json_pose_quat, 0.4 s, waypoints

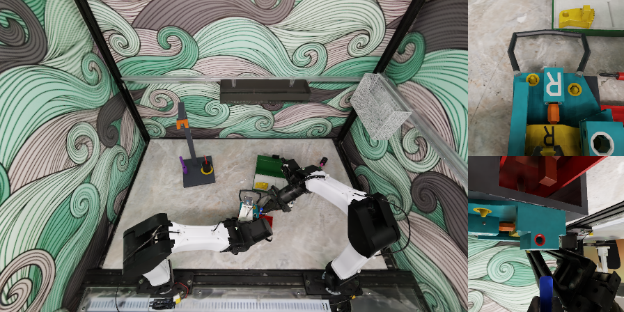R 227 -60 137, -28 77 -57, -94 -34 0, 9. L 217 6 89, 74 -13 -66, -17 -99 0, 10. Camera -123 49 879, 64 1 -77, 0 -100 0
{"right": {"position": [0.227, -0.060, 0.137], "rotation": [0.264, -0.725, 0.512, 0.378], "gripper": 0.009}, "left": {"position": [0.217, 0.006, 0.089], "rotation": [0.034, 0.908, -0.078, 0.409], "gripper": 0.010}}

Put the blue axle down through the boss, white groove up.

{"right": {"position": [0.228, -0.060, 0.138], "rotation": [0.265, -0.726, 0.510, 0.377], "gripper": 0.000}, "left": {"position": [0.220, -0.006, 0.089], "rotation": [0.038, 0.910, -0.081, 0.405], "gripper": 0.000}}
